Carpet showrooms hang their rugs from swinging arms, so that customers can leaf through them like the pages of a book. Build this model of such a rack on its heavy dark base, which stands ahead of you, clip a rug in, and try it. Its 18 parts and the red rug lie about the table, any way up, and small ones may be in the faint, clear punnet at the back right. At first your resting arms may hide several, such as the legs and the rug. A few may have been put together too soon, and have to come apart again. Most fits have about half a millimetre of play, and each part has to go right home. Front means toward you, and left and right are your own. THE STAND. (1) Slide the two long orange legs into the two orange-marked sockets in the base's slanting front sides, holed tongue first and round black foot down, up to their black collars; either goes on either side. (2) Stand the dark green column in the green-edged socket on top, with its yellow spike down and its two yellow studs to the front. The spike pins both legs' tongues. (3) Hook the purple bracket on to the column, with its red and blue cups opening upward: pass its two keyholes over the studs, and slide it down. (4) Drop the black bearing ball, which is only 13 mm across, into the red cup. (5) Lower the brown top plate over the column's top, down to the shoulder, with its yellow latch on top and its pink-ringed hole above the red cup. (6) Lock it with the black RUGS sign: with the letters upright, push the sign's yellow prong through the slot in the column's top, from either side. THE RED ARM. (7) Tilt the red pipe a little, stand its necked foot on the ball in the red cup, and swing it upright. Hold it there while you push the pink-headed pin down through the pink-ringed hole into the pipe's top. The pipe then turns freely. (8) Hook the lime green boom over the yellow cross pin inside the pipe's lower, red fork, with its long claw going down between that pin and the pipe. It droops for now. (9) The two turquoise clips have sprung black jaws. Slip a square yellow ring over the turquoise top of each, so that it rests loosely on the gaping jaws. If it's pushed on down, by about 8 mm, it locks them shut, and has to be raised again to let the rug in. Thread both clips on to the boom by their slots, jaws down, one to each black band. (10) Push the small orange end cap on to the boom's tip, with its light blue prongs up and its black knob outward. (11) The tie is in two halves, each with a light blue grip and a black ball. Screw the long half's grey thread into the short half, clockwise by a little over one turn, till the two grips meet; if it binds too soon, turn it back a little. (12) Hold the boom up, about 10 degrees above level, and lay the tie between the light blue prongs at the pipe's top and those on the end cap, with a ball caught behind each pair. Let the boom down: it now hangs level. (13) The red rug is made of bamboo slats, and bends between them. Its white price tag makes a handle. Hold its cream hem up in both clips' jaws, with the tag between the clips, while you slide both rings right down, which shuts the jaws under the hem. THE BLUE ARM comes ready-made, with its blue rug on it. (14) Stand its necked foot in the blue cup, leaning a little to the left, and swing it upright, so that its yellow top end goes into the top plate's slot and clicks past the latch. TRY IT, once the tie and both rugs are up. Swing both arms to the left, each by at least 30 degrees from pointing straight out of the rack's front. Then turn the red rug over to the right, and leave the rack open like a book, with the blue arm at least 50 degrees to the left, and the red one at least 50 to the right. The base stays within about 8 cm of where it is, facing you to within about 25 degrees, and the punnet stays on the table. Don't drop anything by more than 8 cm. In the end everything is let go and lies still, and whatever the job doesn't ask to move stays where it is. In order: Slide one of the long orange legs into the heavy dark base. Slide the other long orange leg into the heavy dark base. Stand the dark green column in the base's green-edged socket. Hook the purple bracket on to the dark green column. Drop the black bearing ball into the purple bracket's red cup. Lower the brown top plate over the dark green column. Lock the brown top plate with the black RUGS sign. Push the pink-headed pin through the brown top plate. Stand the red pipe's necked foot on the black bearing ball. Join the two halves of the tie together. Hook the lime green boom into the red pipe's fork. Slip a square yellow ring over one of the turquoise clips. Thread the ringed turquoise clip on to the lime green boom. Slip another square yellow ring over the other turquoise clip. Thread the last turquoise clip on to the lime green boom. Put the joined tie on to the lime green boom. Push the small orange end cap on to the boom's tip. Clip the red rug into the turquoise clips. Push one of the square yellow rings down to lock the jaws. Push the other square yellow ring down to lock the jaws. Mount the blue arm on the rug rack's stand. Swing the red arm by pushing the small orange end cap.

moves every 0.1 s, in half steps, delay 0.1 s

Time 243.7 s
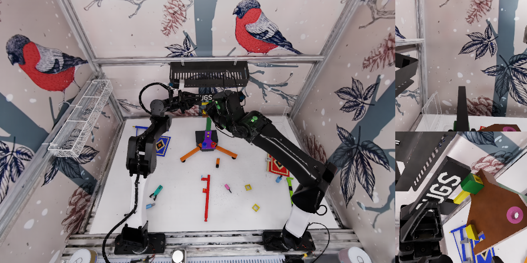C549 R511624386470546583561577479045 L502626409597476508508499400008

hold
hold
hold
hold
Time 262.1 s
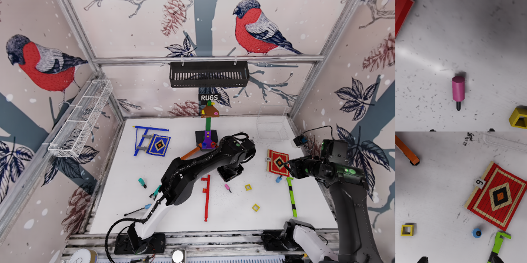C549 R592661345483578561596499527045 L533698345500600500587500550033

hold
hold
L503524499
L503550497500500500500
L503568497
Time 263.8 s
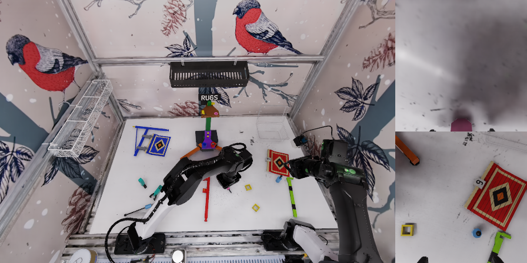C549 R592661345483578561596499527045 L533715344499600499587501550033

L500508500500500500466
L500506500500500500466
L501506498500500500486
L500506500500500500487
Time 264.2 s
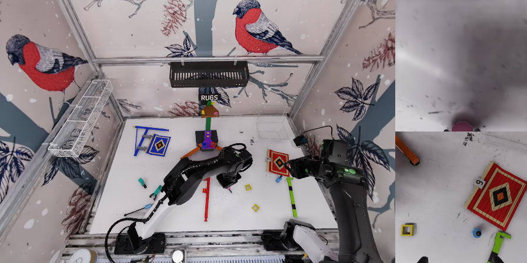C549 R592661345483578561596499527045 L533716344500600500587501550014

L500506500500500500486
L500506500
L498506499
L499506497
L498506499
L498506499
R474512495494502499500 L496486500
R447524491487506499500 L493468501
R428534485482512501500 L492448503
R459536488482520501500 L492446503
R470544489480528500500 L472434505509506500490
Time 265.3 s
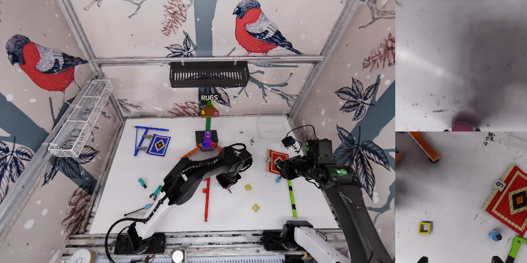C549 R580662343479580556594500534045 L532715344498600499587502550014

R465548491479530497500 L448428503513512499490
R444554488475526497500 L429418503518516499490
R466544493479526497500 L453418512520514494490
R472544494480532495500 L453420523523516493490
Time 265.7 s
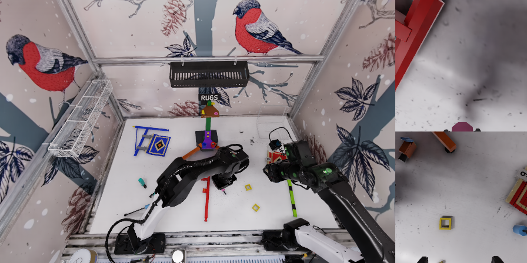C549 R570667341481585550595503531045 L524710341495600500589505546014

R465542491481530494500 L443430525525518494490
R446544484480526495500 L421434519525520498490
R467536492485524495500 L442438522522518495490
R468530494485526495500 L445434524525518494490
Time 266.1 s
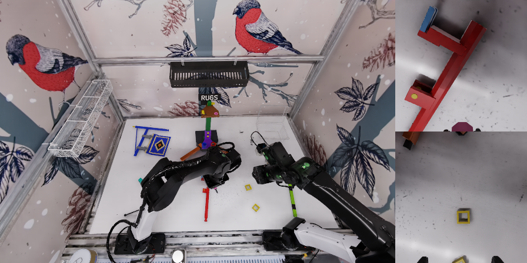C549 R560674339486590541597504524045 L514704340494600508592502540014

R459526495486526496500 L444434523527522494490
R441532489483524494500 L425434517527522499490
R460528491485522493500 L443438520523518497490
R462528492487522494495 L444436523526520496490
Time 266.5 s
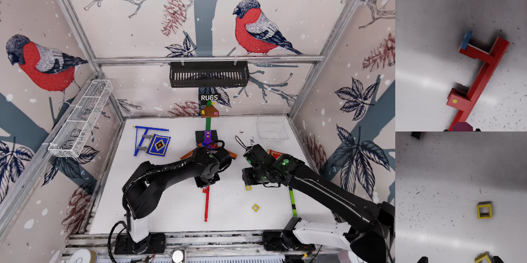C549 R550679337489593534598505518045 L504698340496599516595499532014

R458528492485522493495 L436440520526522496490
R442534487483520494500 L419438514527522499490
R460530491485518493500 L439442519523518497490
R462530487484518493500 L443440520525520498490
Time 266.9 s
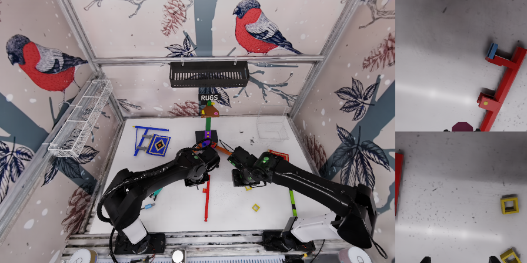C549 R541683336492596527599505511041 L493692340497597524597497524014

R451528487483518494500 L437444518524522500490
R438536483478518495500 L422442513526524501490
R458534481481514494500 L439444514524520500490
R461534480479516493500 L441442515526520501490
